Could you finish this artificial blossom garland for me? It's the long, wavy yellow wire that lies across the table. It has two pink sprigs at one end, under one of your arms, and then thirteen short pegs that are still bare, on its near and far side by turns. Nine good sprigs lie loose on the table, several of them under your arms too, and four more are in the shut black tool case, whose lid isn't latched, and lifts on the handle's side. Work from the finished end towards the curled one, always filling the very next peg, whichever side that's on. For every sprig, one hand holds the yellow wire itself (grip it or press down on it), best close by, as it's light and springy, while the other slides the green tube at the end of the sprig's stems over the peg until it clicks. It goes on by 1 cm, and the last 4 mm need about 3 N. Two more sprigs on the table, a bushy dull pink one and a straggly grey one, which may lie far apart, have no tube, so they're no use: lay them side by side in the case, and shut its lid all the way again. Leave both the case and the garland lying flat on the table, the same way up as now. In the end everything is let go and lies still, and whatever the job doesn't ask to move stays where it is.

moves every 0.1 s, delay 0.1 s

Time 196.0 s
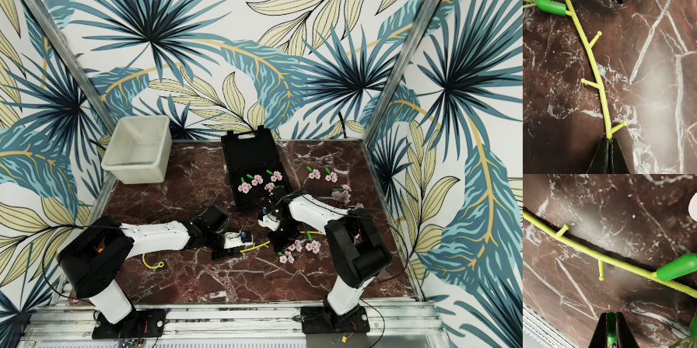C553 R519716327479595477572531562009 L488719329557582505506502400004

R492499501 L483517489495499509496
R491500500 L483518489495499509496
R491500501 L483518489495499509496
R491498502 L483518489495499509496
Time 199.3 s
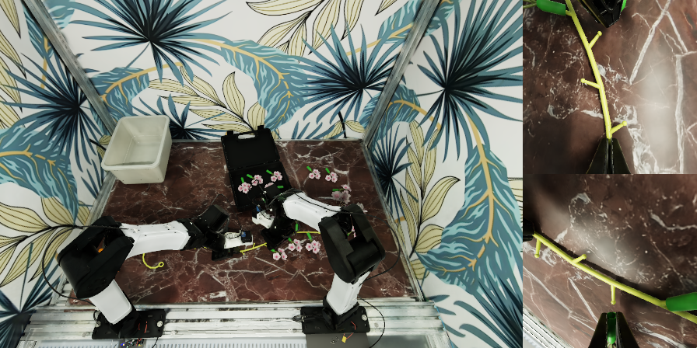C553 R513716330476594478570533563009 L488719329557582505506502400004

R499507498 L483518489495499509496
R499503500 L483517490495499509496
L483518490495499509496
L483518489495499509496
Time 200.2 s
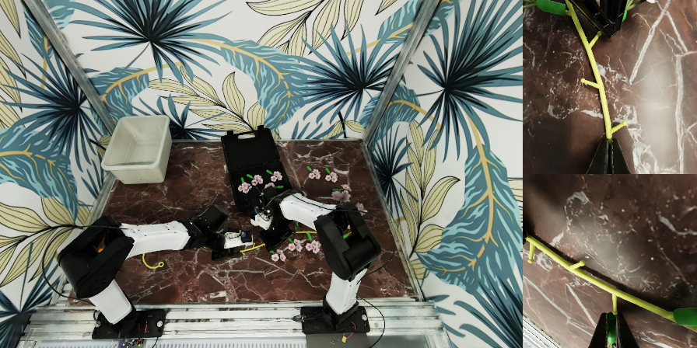C553 R512718329480596479570529565009 L488719329557582505506502400004

R508497497517491492500 L483518489495499509496
R508496498518492492500 L484517489495499509496
R508501503515495493500 L483517489495499509496
R508505505511497495500 L483517490495499509496
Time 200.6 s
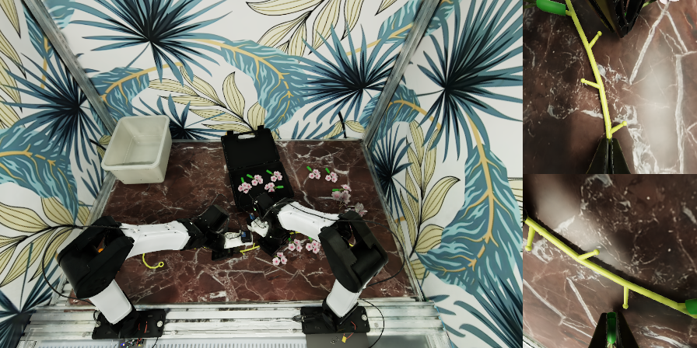C553 R513718326486598489565518574009 L488719329557582505506502400004

R508507506508499496500 L483517490495499509496
R508504505506500497500 L483517489495499509496
R506502503504500497500 L483518489495499509496
R506501502503500498515 L483517489495499509496
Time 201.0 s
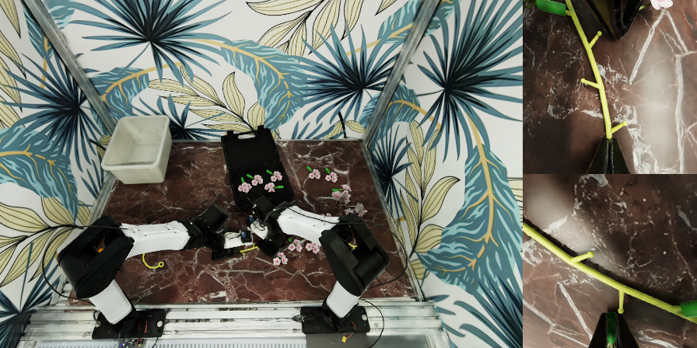C553 R513720328489599494564512576009 L488719329557582505506502400004

R506500501503500498515 L483518489495499509496
R506500501503500498510 L483518489495499509496
R506500500502500498500 L483518489495499509496
R505500500 L483518489495499509496
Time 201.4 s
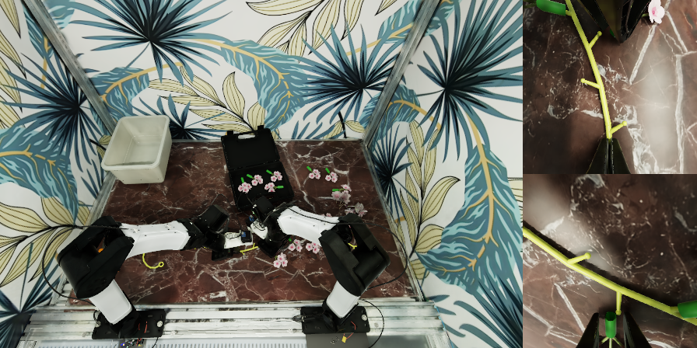C553 R514720328490599495564510576023 L488719329557582505506502400004

R503498501 L483518489495499509496
R504498499 L483518489495499509496
R505499497 L483517490495499509496
R505500496 L483518489495499509496
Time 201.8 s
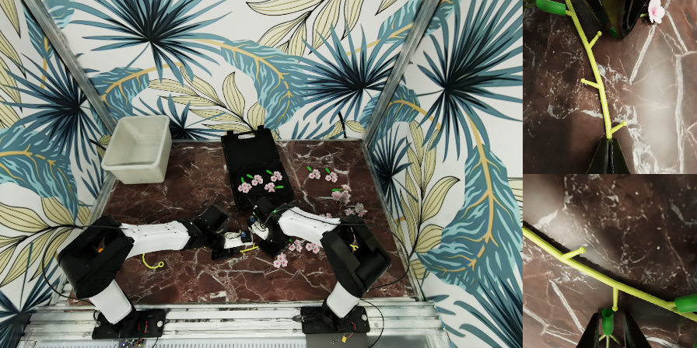C553 R515720327490599497564509576023 L488719329557582505506502400004

R505502497 L483518489495499509496
R504504498 L483517489495499509496
R503503498 L483517490495499509496
R501502500 L483518489495499509496
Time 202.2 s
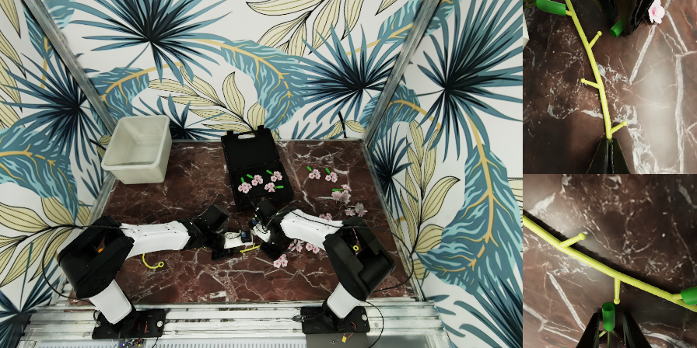C553 R516720326490599497564509576023 L488719329557582505506502400004

R501502500 L483518489495499509496
R501502500 L483518489495499509496
R501502500 L483518489495499509496
R501502500 L483518489495499509496
R501502500 L483518489495499509496
L483517489495499509496
R501502499 L483518489495499509496
L483518489495499509496
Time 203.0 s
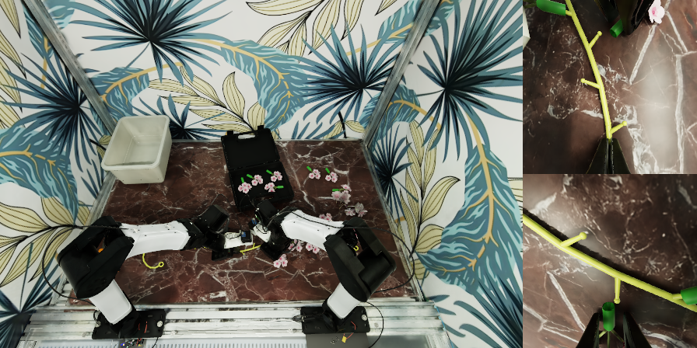C553 R516720326490599497564509577023 L488719329557582505506502400004

L483517490495499509496
R501501499500500500484 L483518490495499509496
R501501499500500500484 L483518489495499509496
R500501498499500500492 L484517489495499509496
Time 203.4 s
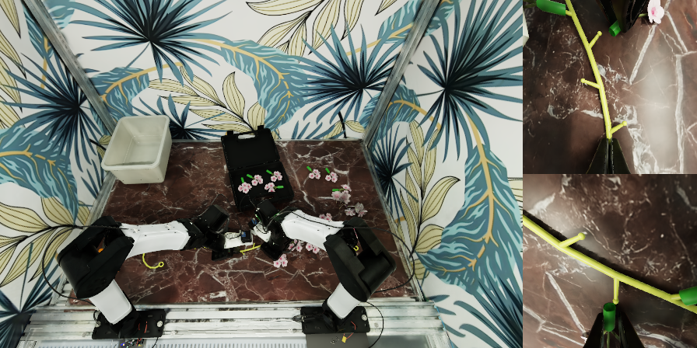C553 R516721327490599498564508577010 L488719329557582505506502400004

R500501498 L484517489495499509496
R500501498 L483517490495499509496
R500501498 L483518490495499509496
R500498498495501499500 L483518490495499509496
R500494498492501499500 L483518489495499509496
R499492499486502499500 L483518489495499509496
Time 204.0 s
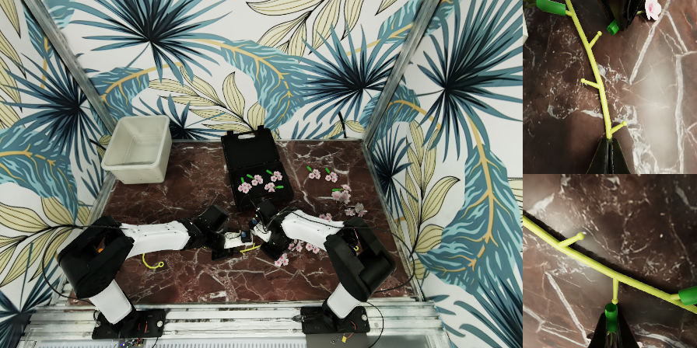C553 R516721326490599496564510576009 L488719329557582505506502400004

R499491499481502499500 L484518489495499509496
R498489499479503499500 L483517489495499509496
R499489496477503499500 L483518489495499509496
R499488493476504499500 L483517490495499509496
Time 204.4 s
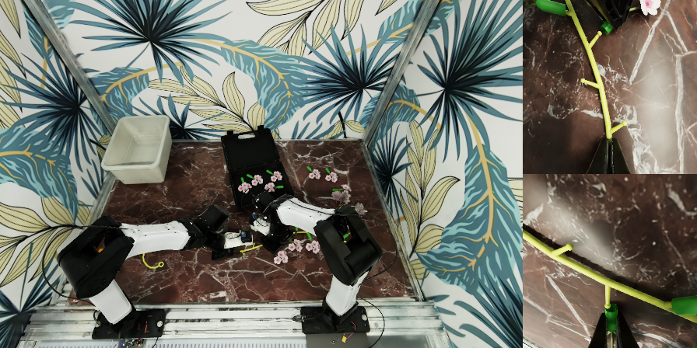C553 R516719328492597479567521571009 L488719329557582505506502400004

R500487492476504499500 L483518489495499509496
R499490492479503499500 L483518489495499509496
R497493493483503499500 L483518489495499509496
R497495493488502499500 L483518489495499509496
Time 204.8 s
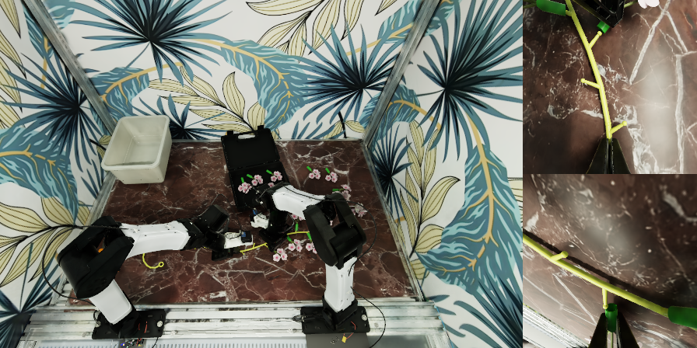C553 R515718328492592461570533563009 L488719329557582505506502400004

R498495494492501500500 L483518489495499509496
R499493496495500500500 L483517489495499509496
R499493498496500500500 L483518489495499509496
R499494499 L483518490495499509496
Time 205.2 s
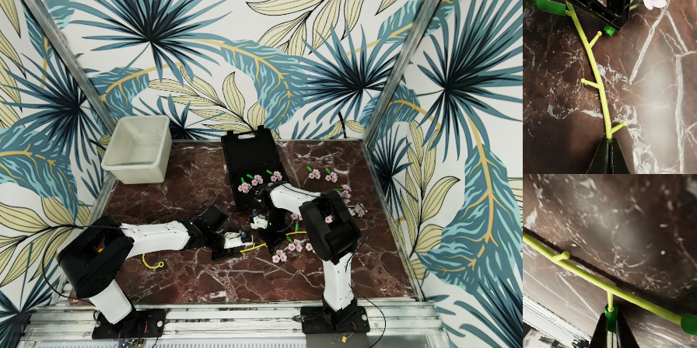C553 R515718327492590457571535561009 L488719329557582505506502400004

R499495500 L483518489495499509496
R500496499 L483518489495499509496
R501498498 L483517489495499509496
R501499498 L483517490495499509496
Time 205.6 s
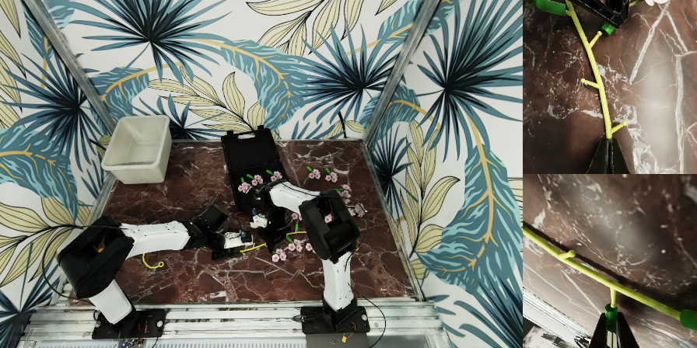C553 R515717327492589455571537560009 L488719329557582505506502400004

L483518489495499509496
L483518489495499509496
L484517489495499509496
L483518489495499509496
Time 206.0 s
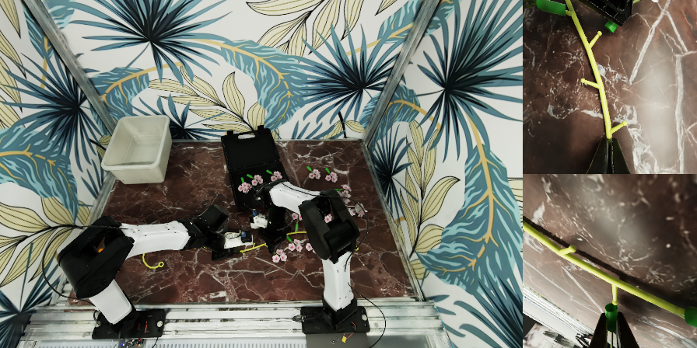C553 R515717326492589454571537560009 L488719329557582505506502400004

R499500504 L483518489495499509496
R498500506 L483518490495499509496
R499500506 L483518490495499509496
R500500502 L483517489495499509496
L483517489495499509496
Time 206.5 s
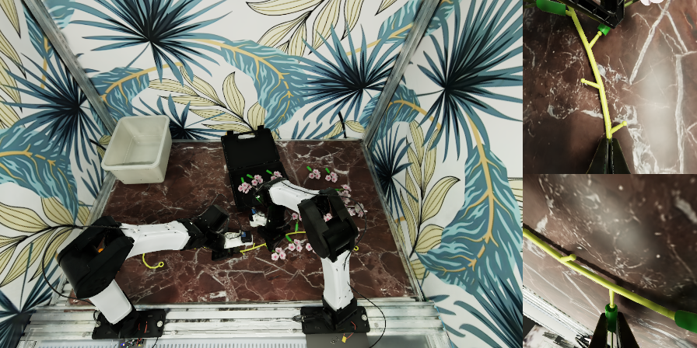C553 R514717328492589455571537560009 L488719329557582505506502400004

L483517489495499509496
L483518489495499509496
L483518489495499509496
L483517489495499509496
L483518489495499509496
R498501501501500501500 L483518490495499509496
R496502504502500502500 L483518490495499509496
R494502506503501503500 L483517489495499509496
R493503506503501503500 L484517489495499509496
R494502506503501503500 L484517489495499509496
R495502505502501502500 L483517490495499509496
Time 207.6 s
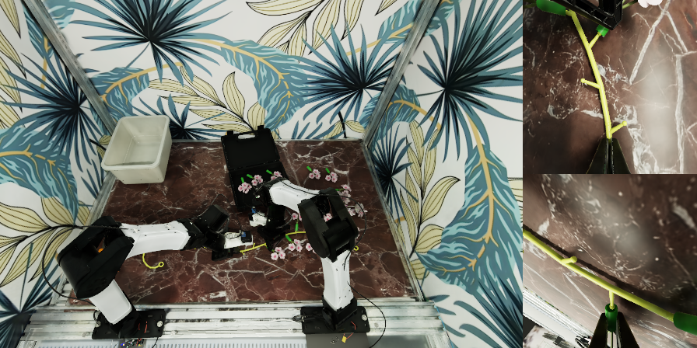C553 R514717329490589456571538560009 L488719329557582505506502400004

R496502504 L483518490495499509496
R496502503 L483518490495499509496
R497502504 L484518489495499509496
R497501503 L484517489495499509496
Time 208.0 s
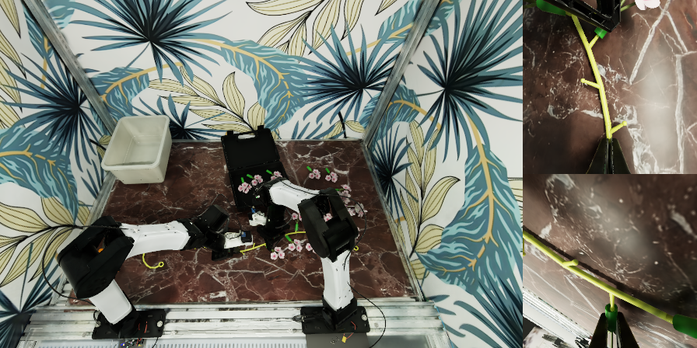C553 R513717329490589456570538560009 L488719329557582505506502400004

R498501502 L483518489495499509496
R498501501 L483518490495499509496
R499501502 L483518490495499509496
L483518489495499509496
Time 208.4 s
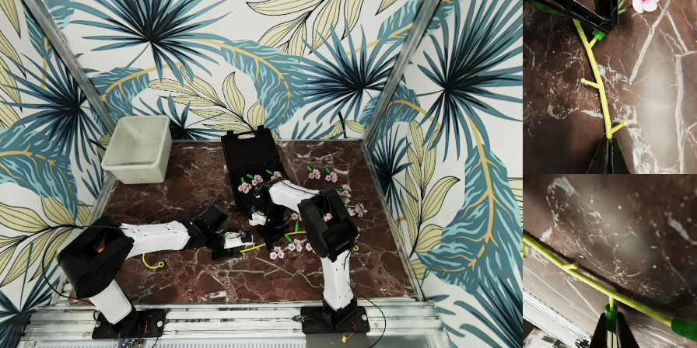C553 R513717329489589457571538560009 L488719329557582505506502400004

L483517489495499509496
L483518489495499509496
L483518489495499509496
R497500504499499498500 L483518489495499509496
R494500508498499496500 L483518489495499509496
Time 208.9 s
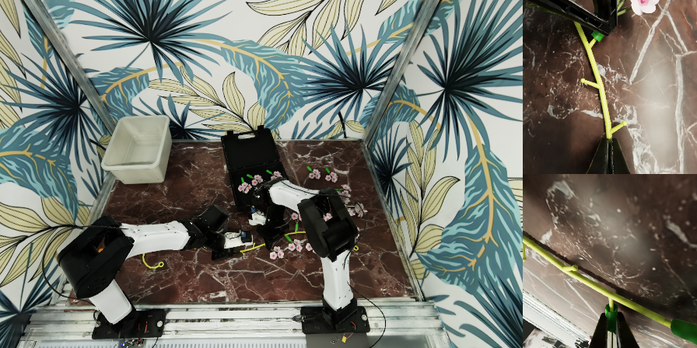C553 R513717330489589456571538560009 L488719329557582505506502400004

R487502517500500498500 L487516485494501507496
R482504524504500500500 L490515481493503506496
R482504524507499502500 L490515480493504506496
R480504526509500504500 L492514477492506505496
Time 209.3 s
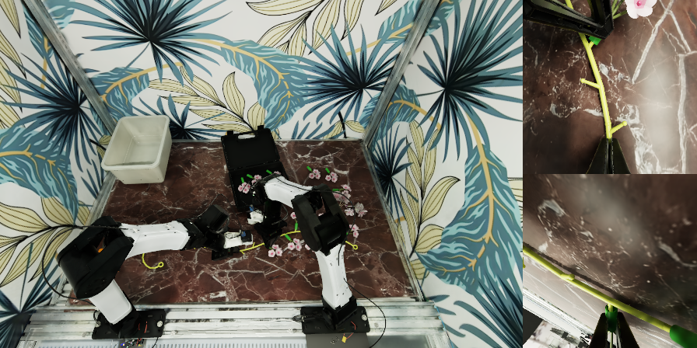C553 R512718331494586450574537556009 L487719330556583506507502400004

R477505529512500507500 L494513475492507504496
R474506532513500508500 L495512473491508503496
R472506535515499510500 L496512472491509503496
R470507537516499511500 L497512470491509502496
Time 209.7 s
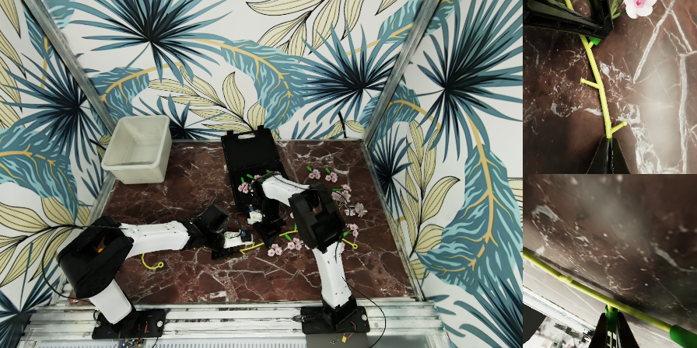C553 R512717331496586448575537555009 L487719330556583506507502400004

R470507537516499511500 L498511469491510502496
R471507536517499512500 L498511469490510502496
R471507535517500512500 L498512469490510502496
R471505536522499517500 L498511469490510502496
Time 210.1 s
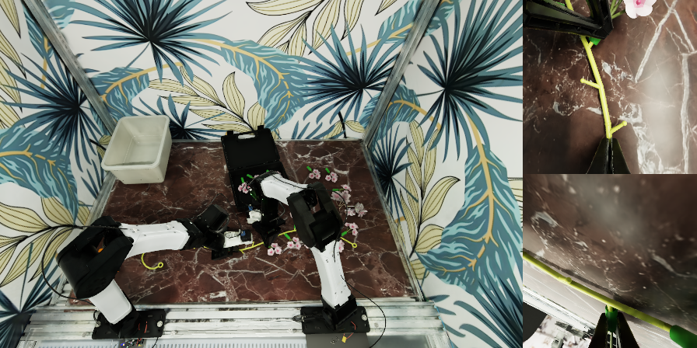C553 R511717332497585448575536555009 L487719330556583507508503400004

R471503537527499522500 L498511469490510502496
R472501537532498527500 L498511469490510502496
R472498539534498530500 L498511469490510502496
R472498539529498525500 L498511469490510502496
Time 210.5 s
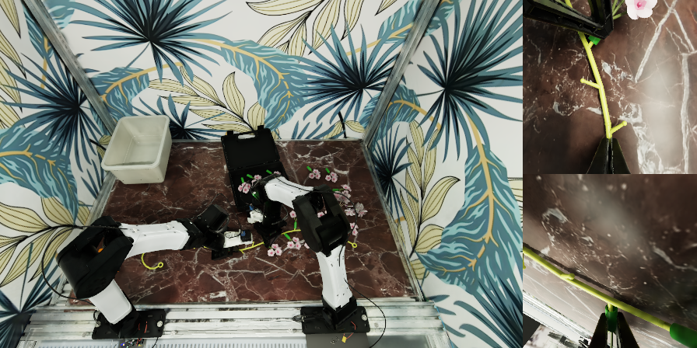C553 R511718332490589456572537558009 L487719330556583507508503400004

R472498538524498520500 L498511469490510502496
R472498538521498516500 L498511469490510502496
R472497538520498515500 L498511469490510502496
R472497538520498515500 L498511469490510502496
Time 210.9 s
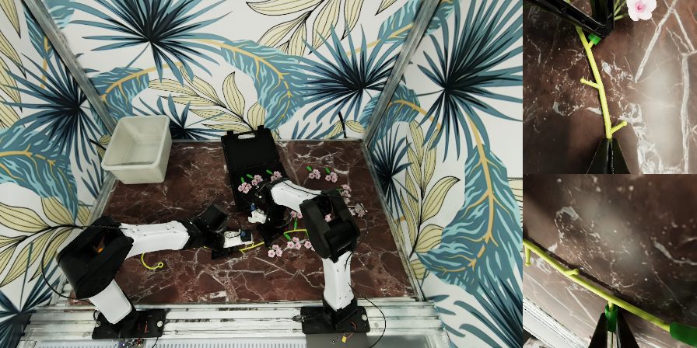C553 R511718332484591461570538561009 L487719330556583507508503400004

R472497538519498515500 L498511469490510502496
R472497538519499515500 L498511469490510502496
R472497538519499515500 L498511469490510502496
R476497532516499512500 L497512471491509503496
R481497526512499509500 L495513473491508504496
R488497516506499504500 L492514477492506505496
R496497506501499499500 L489516481493503506496
R501497499496499495500 L487517484493502507496
R506498491493499492500 L484518487494500509496
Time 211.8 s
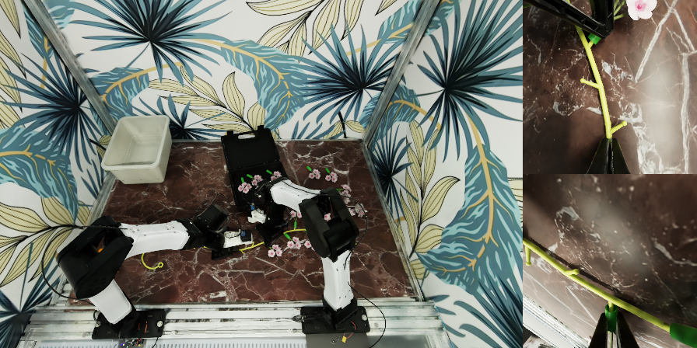C553 R511718332485590459570539560009 L487719330556583507508503400004

R506498493495498493512 L484518487494500509496
R506498493497498494512 L485518487494500508496
R506498493498498495509 L485518486494501508496
R506498493498498496500 L485518486494501508496
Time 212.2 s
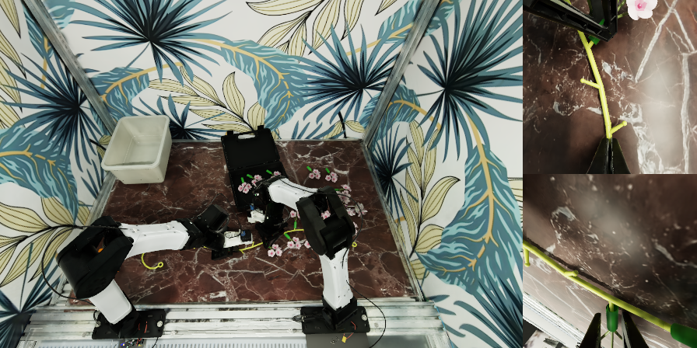C553 R511718332487589457571539559020 L487719330556583507508503400004

R505499494498498496500 L485518486494501508496
R505498494498498496500 L485518486494501508496
R506488500498498497500 L485518486493500508496
R506478507 L485518486493500508496
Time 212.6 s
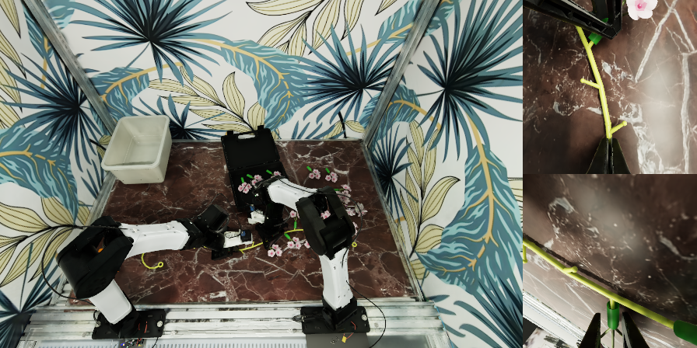C553 R512717331490589455571538559020 L487719330556583507508503400004

R506467514504498501500 L493507490496501504514
R507462514508497504500 L501497495498502500511
R511462517513493505500 L505494495498502500513
R512459524519489506500 L508491498499501500505
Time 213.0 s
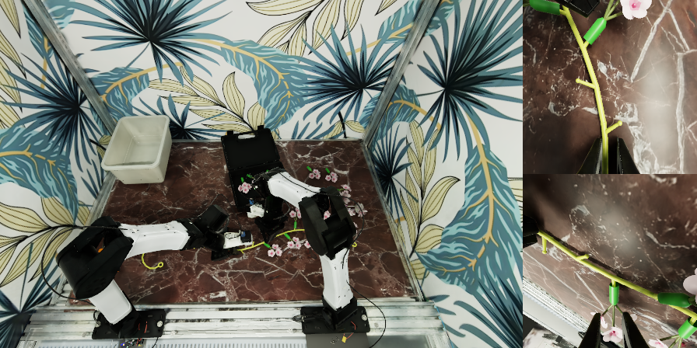C553 R512710334490590458570536562020 L487719329556583505507502400015

R512467536520484504500 L507484499
R515478543519480501500 L506476501
R513489533513484499500 L506476502
R515498532511483497500 L507469503501500496500
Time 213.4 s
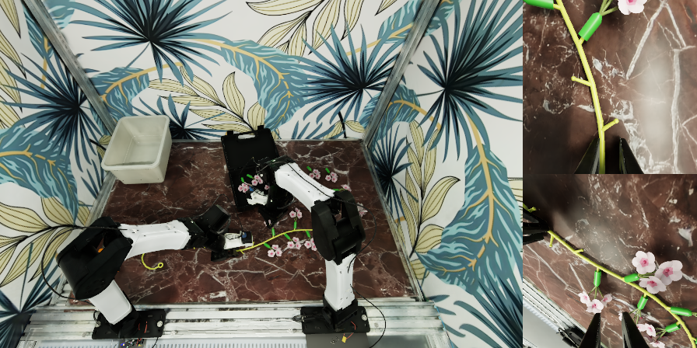C553 R515700347490597477558525578020 L486719328552585503506500400019

R517503534509481495500 L508464504501500495500
R514503530508484497500 L509466504502500495500
R515501536510483497500 L501468506502502495510
R516500539512481497500 L490471505501505495510
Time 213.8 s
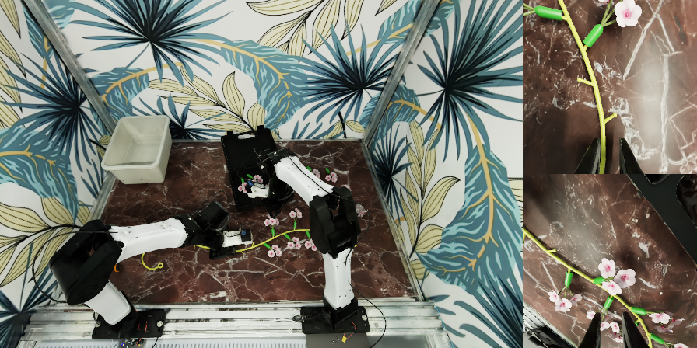C553 R518701355497598482547517587020 L486714328552585504506501400023

R511500535511484498500 L491475504501505496506
R512501536511484498500 L483480505501508495520
R512501537511483499500 L477485502501512494520
R511501539512484500500 L475488502500513493511
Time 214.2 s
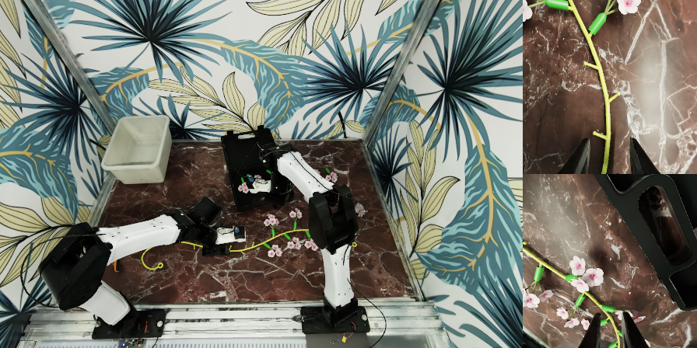C553 R521700363501599490534509593020 L479712329551586503504501400042

R513501544513482500500 L478498499500512494508
R513500548515480500500 L485508493499512494508
R510500542513483500500 L494507492499510494505
R510502542512483501500 L500502495500508494500
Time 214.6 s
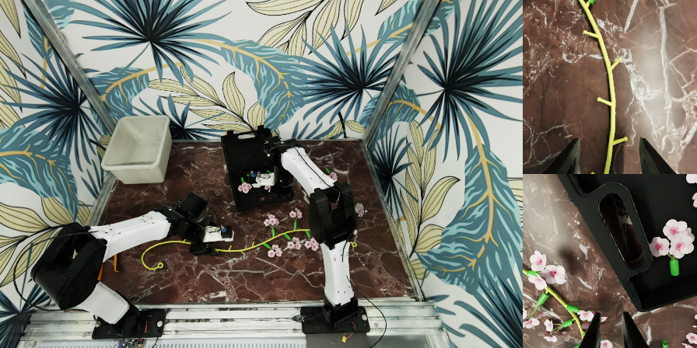C553 R525700376502600502517498598020 L469714329551586498496500400055

R509504540511483501500 L507496498500506493500
R509505541510484502500 L509494499500504494500
R508504533509487502500 L508495499499503494500
R506505528507489502500 L508495499499502494500
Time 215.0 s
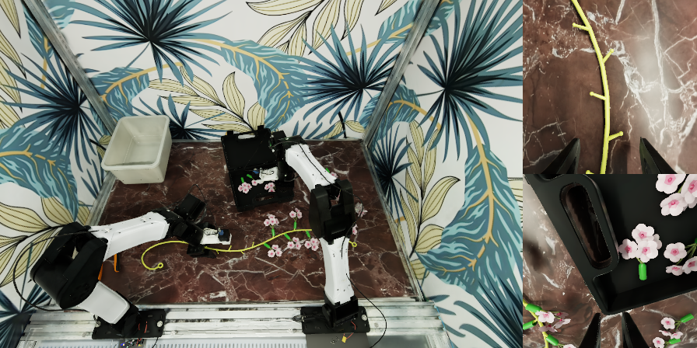C553 R528702385500600508504492600020 L469715329551586498492502400055

R503505524505490502500 L508495499499502494500
R502506523504492502500 L506496500499501495500
R501507520503493502500 L504497500499501497500
R502507516502494503500 L502499500
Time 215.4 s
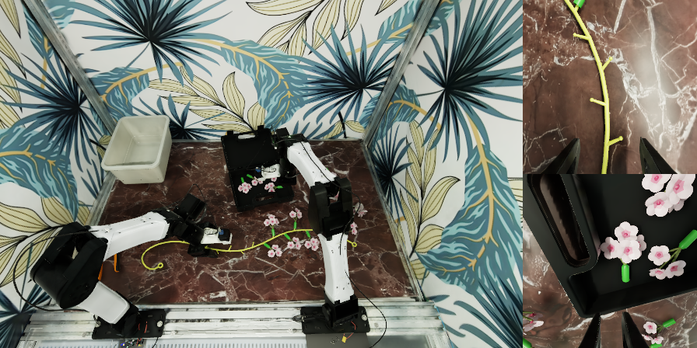C553 R529704390500600510496490599020 L471713329555583496491502400055

R502505516502495503500
R502505515502495503500
R502505514502496503500
R501505511502496503500
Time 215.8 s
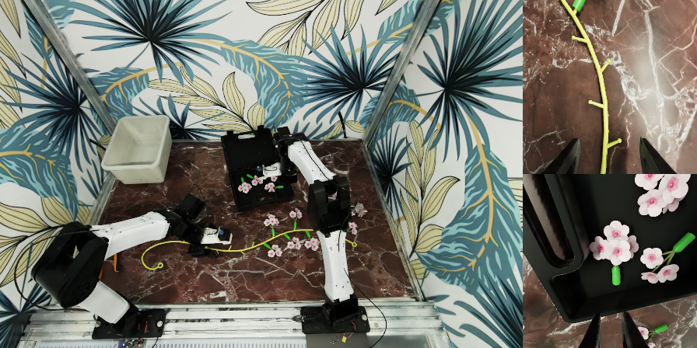C553 R529705393499599510492490599020 L471713329556583495490501400055

R500503509502497502500
R500501508502498502500
R500501508502499502500 L500499502
R500501507502499502500
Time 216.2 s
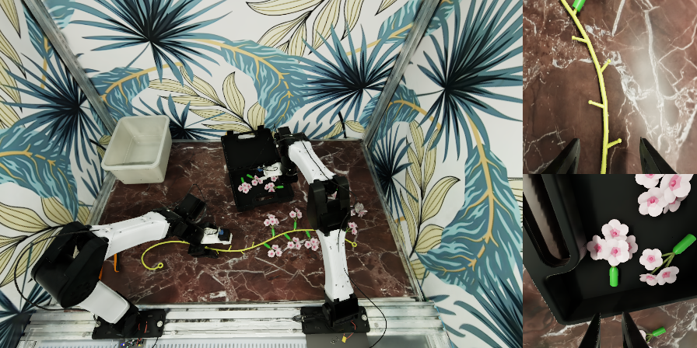C553 R529706394498599510490490599020 L471713329556583495490501400055

R500501506
R500501505
R500501505
R499500504
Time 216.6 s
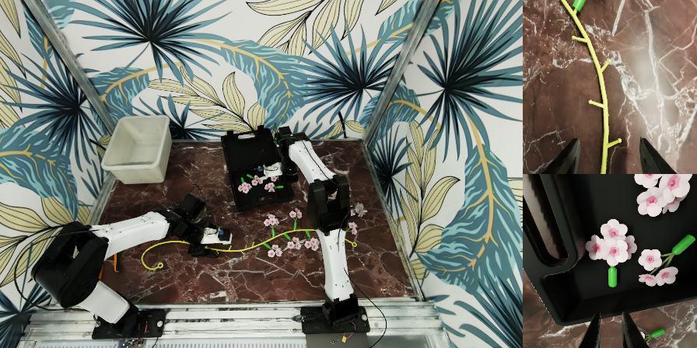C553 R530706395497599510490490599020 L471713329556583495491501400055

R499500503
R499499502
hold
hold
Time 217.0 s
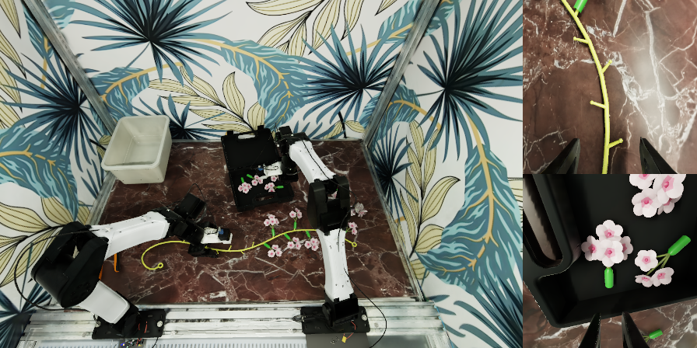C553 R529706396496599511490488599020 L471713329556583496491501400055

hold
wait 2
R492505499500500500506 L503502500500497500500
R484509499500499500506 L507503500500494500500
R485516500 L510505500500491500500
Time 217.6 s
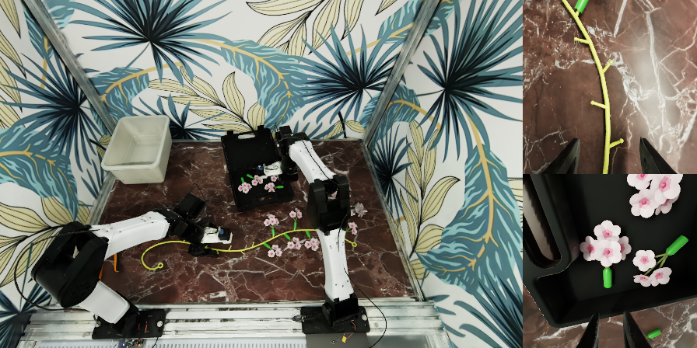C553 R529707396496599512490488599026 L471713330556583497492502400055

R486521499 L512506499500489500500
R491517498 L508507497499491501500
R496518497 L507508497499491501500
R498517497 L506507498499490500500
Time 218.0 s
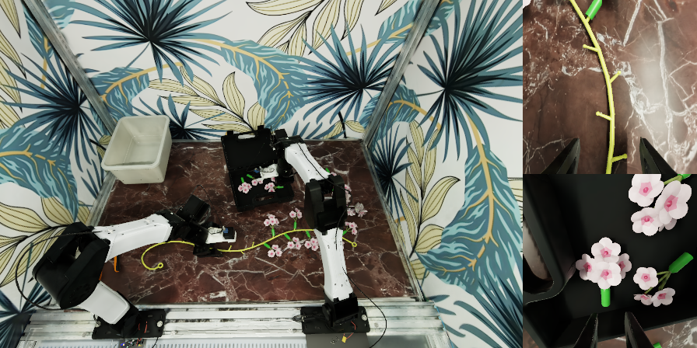C553 R526711396496599512488487599026 L475714330556583501499502400055

R498516497 L506508497499491500500
R498515497 L504510497499493501500
R498513497 L503511498500494500500
R499514496 L501514498500496500500
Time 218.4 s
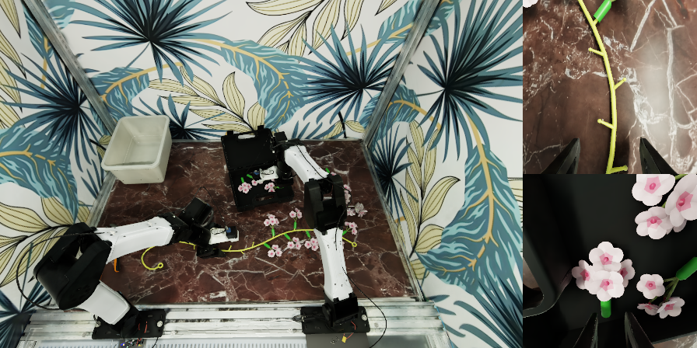C553 R526714397496599513488487598026 L477715331556583505505502400055

R499514495 L500516497499496501500
R499514496 L501514497
R499511496 L501510497
R499509496 L500507496
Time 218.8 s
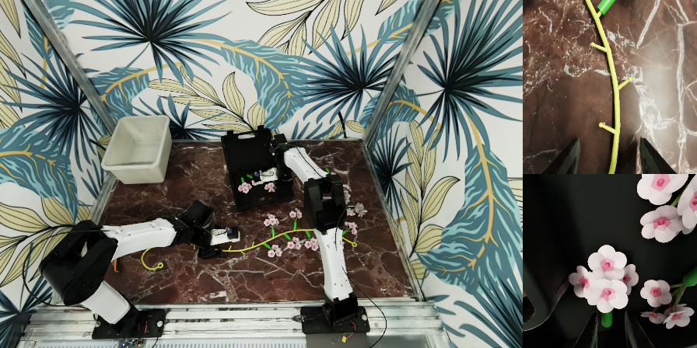C553 R526716397496599513488487598026 L477717331555583505507501400055

R499507495 L499506495
R499506495 L499506495
R499506494 L499505496
R499506494
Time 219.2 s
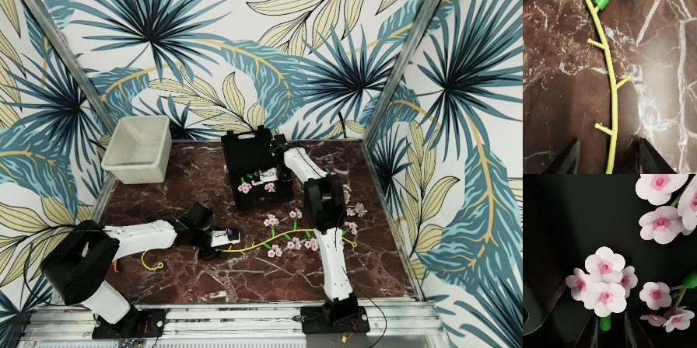C553 R526717397496599513489487598026 L477719330555583505508501400055

R499505495
R499503497
R499501498
R499501498
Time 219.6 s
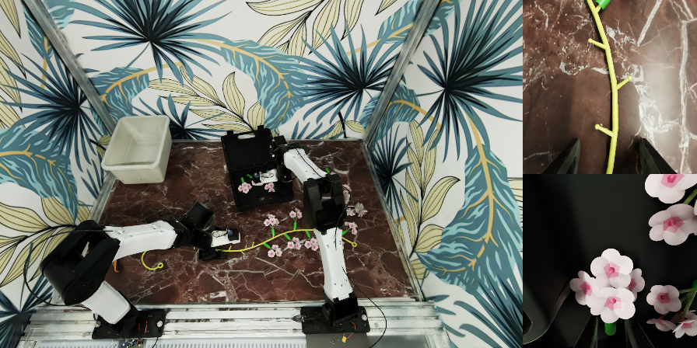C553 R526718396496599512489488599026 L477719330555583506509501400055

R499501498
R499501498
R499501498
R499501498
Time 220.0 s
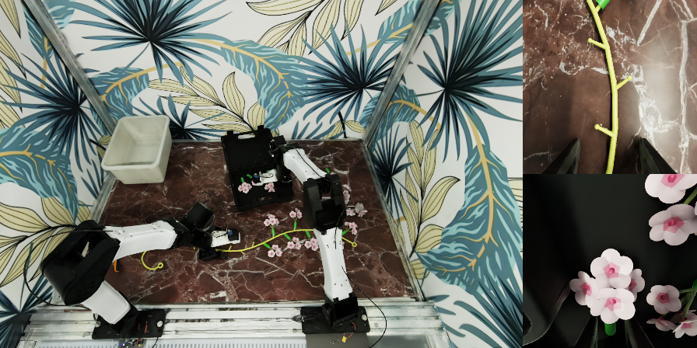C553 R526718396497599512489488599026 L477719330555583506509501400055

R499501498
R499501498499499501481
R499501498499499501481
R500500500500499501491
R500500500
